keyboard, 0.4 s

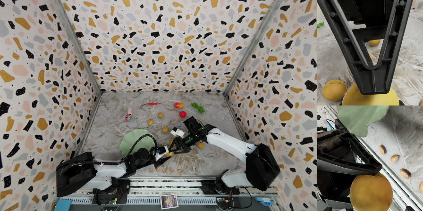R 91 734 289, -77 57 -30, 55 82 16, 66. L 59 759 284, 88 28 38, 37 10 -92, 45. Camera 876, 1 76 65, 100 -1 0

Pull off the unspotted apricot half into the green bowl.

R> a6 f4 s2 x1 L> x2
